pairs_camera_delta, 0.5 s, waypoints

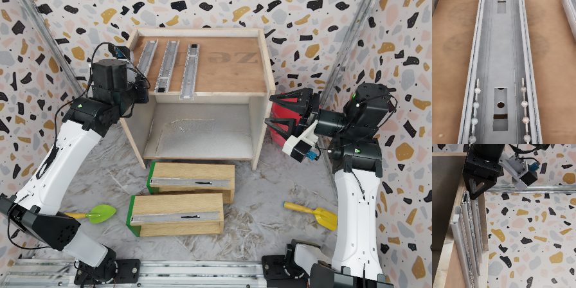R 131 -76 548, -95 -25 20, 0 -62 -78, 66. L -238 -186 720, 1 -52 85, 100 1 -1, 40. Camera 878, 0 -62 -79

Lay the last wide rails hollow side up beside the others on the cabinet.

R: position x=+0 y=+0 z=+0 grip=-1 | L: position x=+0 y=+1 z=+1 grip=+14
